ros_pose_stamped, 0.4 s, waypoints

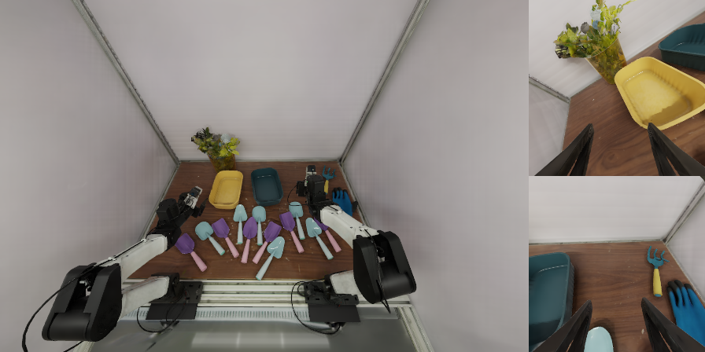R 436 -259 161, 86 -7 -50, -7 -100 3, 69. L 367 272 148, 92 -19 -34, -33 -86 -40, 72. Camera -49 -60 800, 64 2 -77, 1 -100 -2
right_pose: {position: {x: 0.4363, y: -0.2589, z: 0.1606}, orientation: {x: 0.866, y: -0.023, z: 0.498, w: 0.030}}
right_gripper: {position: 0.0690}
left_pose: {position: {x: 0.3674, y: 0.2716, z: 0.1477}, orientation: {x: -0.777, y: 0.260, z: -0.569, w: 0.066}}
left_gripper: {position: 0.0716}

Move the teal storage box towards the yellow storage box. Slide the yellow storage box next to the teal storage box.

right_pose: {position: {x: 0.4817, y: -0.1619, z: 0.1178}, orientation: {x: 0.971, y: 0.044, z: 0.215, w: -0.090}}
right_gripper: {position: 0.0488}
left_pose: {position: {x: 0.3599, y: 0.2209, z: 0.1256}, orientation: {x: -0.754, y: 0.534, z: -0.381, w: 0.001}}
left_gripper: {position: 0.0565}
